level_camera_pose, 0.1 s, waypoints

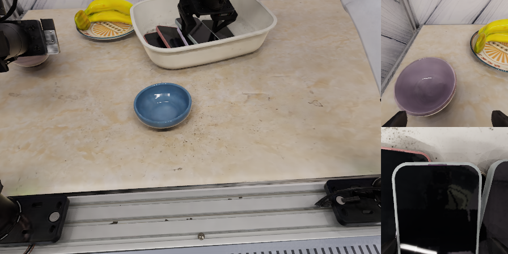R 21 358 645, -29 93 23, 88 16 45, 87. L -365 299 520, -25 44 86, 97 8 23, 87. Camera 410, -1 76 65, 100 2 0
R505590411471593523588516545087 L409575380475544586597508523087

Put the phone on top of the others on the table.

R505590411472593524588514545087
